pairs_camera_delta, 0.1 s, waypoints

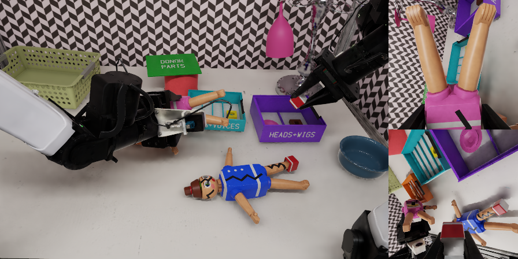R 216 -62 558, -58 47 66, 65 76 3, 22. L -35 -36 594, 57 -25 78, 12 97 22, 60. Camera 480, 3 -76 -65

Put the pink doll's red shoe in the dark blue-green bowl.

R: position x=+55 y=+25 z=+6 rotation rx=-5.0 ry=+4.3 rz=-10.0 grip=-22 | L: position x=+0 y=+0 z=+0 rotation rx=+0.2 ry=-0.4 rz=+0.2 grip=-41
